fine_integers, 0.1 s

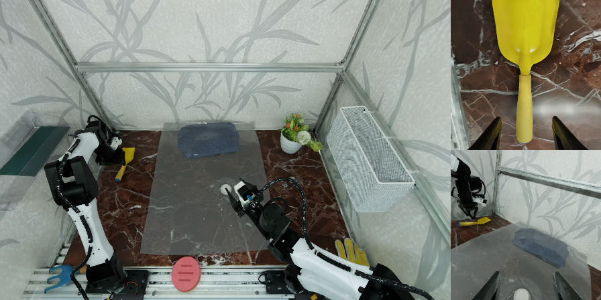R 252 -99 237, 82 57 1, 55 -80 23, 55. L 464 433 71, 18 0 -98, 2 -100 1, 53. Camera -121 -71 885, 63 1 -77, 0 -100 0
25164,-9903,23672,-18640,-8319,-20280,5521,46448,43316,7103,31226,276,2803,5285

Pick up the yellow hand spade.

25171,-9903,23659,-18650,-8304,-20252,5492,47060,43490,4692,31292,55,2995,4854
